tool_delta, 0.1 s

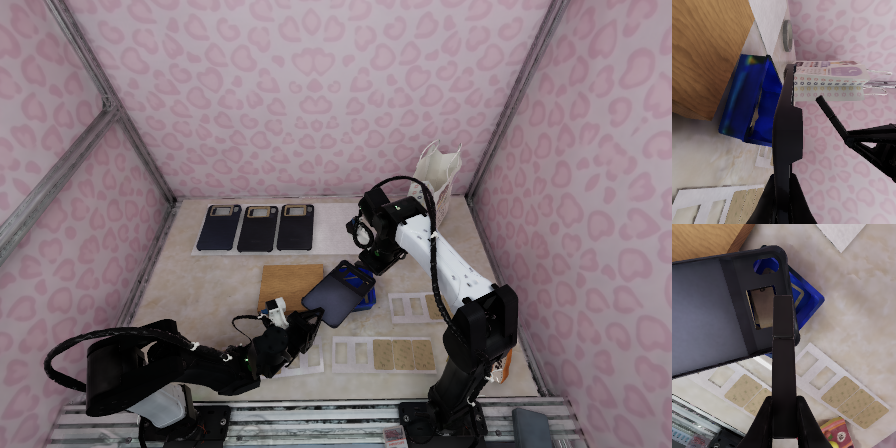R 101 699 433, -8 99 12, 75 -2 67, 16. L -47 777 343, 60 25 76, 16 -97 19, 7. Camera 890, 0 77 64, 100 0 0

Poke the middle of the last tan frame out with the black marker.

R526568511483538531494 L501497499504500500494
